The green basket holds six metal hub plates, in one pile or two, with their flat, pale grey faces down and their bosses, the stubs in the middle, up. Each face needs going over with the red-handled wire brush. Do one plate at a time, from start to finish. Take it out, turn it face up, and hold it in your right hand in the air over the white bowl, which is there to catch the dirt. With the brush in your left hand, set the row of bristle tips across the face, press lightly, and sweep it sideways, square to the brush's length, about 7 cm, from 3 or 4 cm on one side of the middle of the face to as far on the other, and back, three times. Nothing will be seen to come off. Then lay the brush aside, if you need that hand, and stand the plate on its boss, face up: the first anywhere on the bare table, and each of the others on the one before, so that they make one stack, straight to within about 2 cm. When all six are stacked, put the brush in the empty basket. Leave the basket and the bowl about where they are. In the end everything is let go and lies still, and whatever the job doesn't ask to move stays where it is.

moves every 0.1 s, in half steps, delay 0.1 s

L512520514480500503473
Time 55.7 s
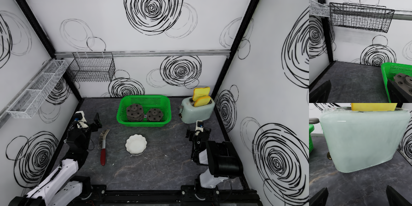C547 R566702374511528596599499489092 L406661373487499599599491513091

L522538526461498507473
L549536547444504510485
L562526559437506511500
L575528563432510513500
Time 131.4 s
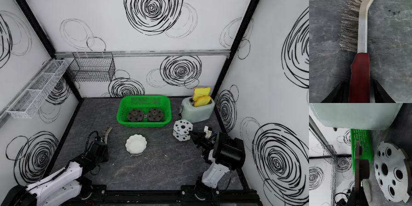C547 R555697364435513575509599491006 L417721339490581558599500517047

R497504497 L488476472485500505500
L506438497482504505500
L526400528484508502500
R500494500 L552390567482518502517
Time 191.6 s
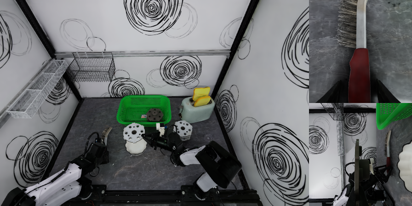C547 R481675346407501538500600498006 L417722337492582557599501512056

hold
hold
hold
hold
hold
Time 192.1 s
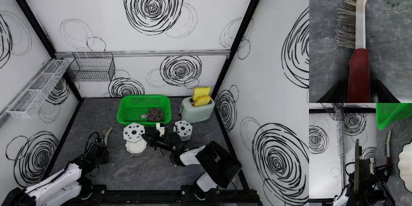C547 R481675346407501538500600498006 L417722338493582557599500512056

L501500501501500499460
L500500500501500499460
L503500500499500499463
L501500499499500499470
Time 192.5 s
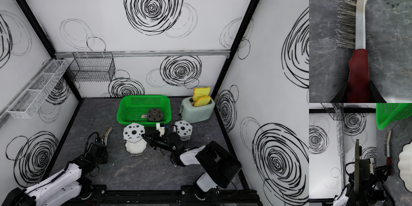C547 R481675346407501538500600498006 L417722338493582557599500512031

L500500500500500500470
L501500499500500500470
L498490490496500502490
L493482482492498503490
L501448479493498499490
L508416480496498493490
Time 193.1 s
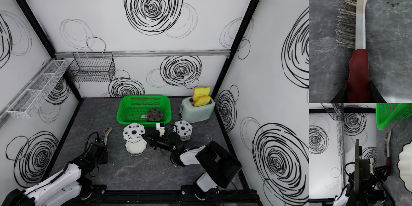C547 R481675346407501538500600498006 L417721336493583555599501512031

L528388497512494467490
L544376512526488441490
L554378510528490427490
L558380509525494422490
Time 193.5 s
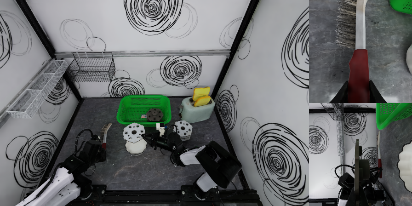C547 R481675346407501538500600498006 L422705336510576564596477513031

L567370506524504420490
L574356504526512417490
L582340501528518419490
L586330499531524419490
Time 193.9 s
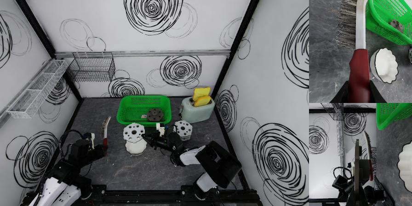C547 R481675346407501538500600498006 L431690336536563569581443510031

L590322498531530419490
L589316494532532417490
L587318484528538416490
L586320474524542415490
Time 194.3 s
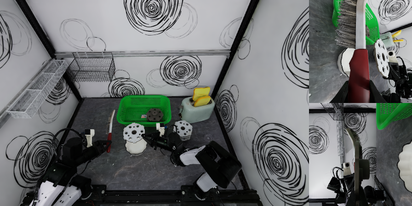C547 R481675346407501538500600498006 L443673335563541566556417498031

L581332464515548418490
L575348456508552422490
L565388452494554434490
L555424451483554442490
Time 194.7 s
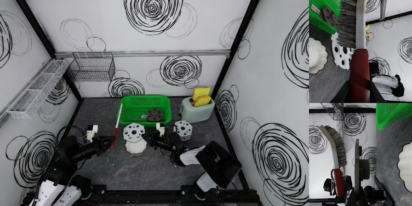C547 R481675346407501538500600498006 L454657331585515550521402493031

L542460459481544459490
L528478471484532471490
L517472480497520480490
L508464486507512487490
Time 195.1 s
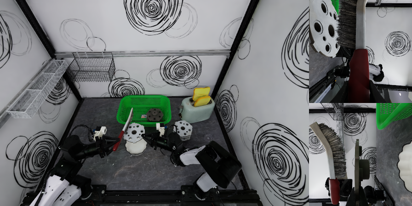C547 R481675346407501538500600498006 L459658327594508533506401509031

L504460490513506490490
L504462493515504493490
L503464494515502493490
L501466496515502495490
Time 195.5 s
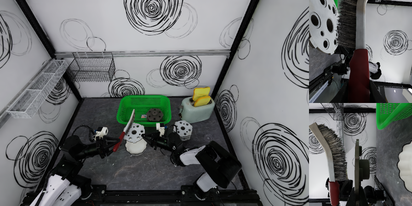C547 R481675346407501538500600498006 L459657326595506532504400509031

L501470496514502494490
L501476496511502497490
L501480496508502497490
L500486497
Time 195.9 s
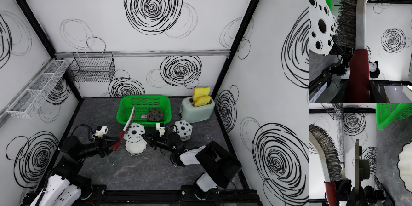C547 R481675346407501538500600498006 L459655326595503531502400505031

L499490499
L499492499
L500494500
L500494500
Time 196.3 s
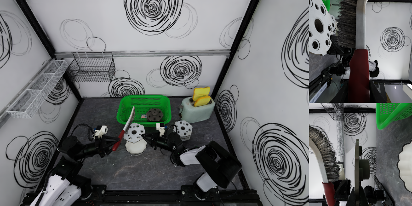C547 R481675346407501538500600498006 L459654326595503531502400503031

hold
hold
hold
hold
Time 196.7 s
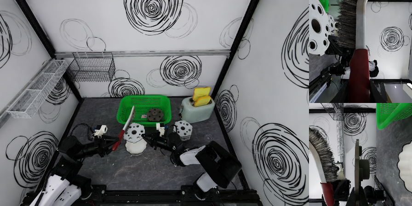C547 R481675346407501538500600498006 L459653325595502531501400502031

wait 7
L496528502496500502490
L493552502494500503490
L487580505487498505490
L486602506482496505490
L489574503489496503490
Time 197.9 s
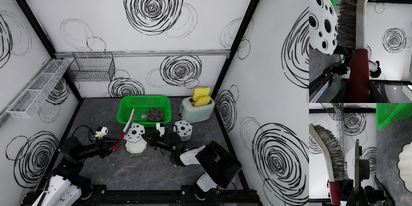C547 R481675346407501538500600498006 L458662326595506531503400509031

L492558500483496503490
R500496500 L490556502472496503490
R500494500 L494550506477494503490
R500494500 L497544509482492502490
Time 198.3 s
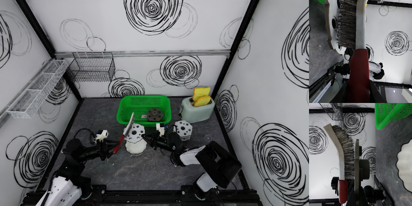C547 R481676346407502538501600497006 L457665326595507532503401511031

R500494500 L527542501485500505490
R500494500 L551542493487506505490
R500494500 L570542481486514506490
R500492500 L573544479486516506490
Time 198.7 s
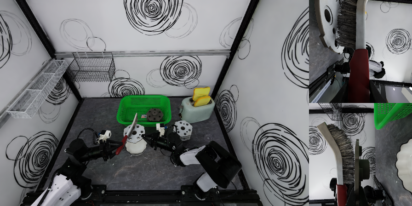C547 R481676346408503538501600497006 L464665324597507525504401511031

R500490500 L546542489486508506490
R499488501 L532544492483506509490
R499488501504500504495 L524548487479506510490
R499488501504500504495 L507552487476504513490
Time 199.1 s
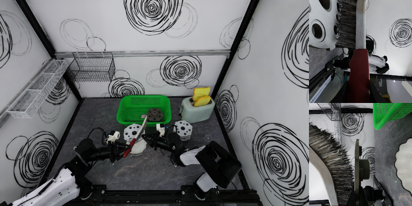C547 R482676347408503539502600496006 L472666322598507520505400509031

R499488499504498504495 L490554485473504513490
R497488497504498504495 L460552490472500512490
R499488499504498504495 L439550494472496509490
R499490501 L424548510473486508490
